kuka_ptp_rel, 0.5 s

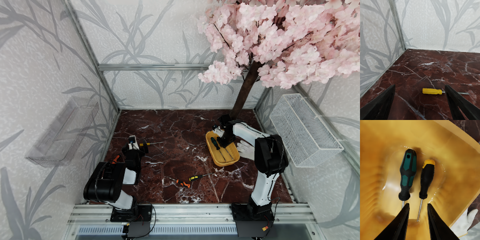R joints 14 112 79 -49 4 -20, 380 -225 55, 14 -3 -99, 55 -83 10, 33. L joints -3 89 11 65 -16 -1, 358 332 115, 95 22 -21, 22 -98 -4, 95. Camera -115 59 900, 64 0 -77, 0 -100 0

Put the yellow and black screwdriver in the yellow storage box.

R: PTP_REL {A1 8.22, A2 -5.60, A3 0.35, A4 -7.78, A5 -1.70, A6 -8.68}
R: GRIP(34.2)
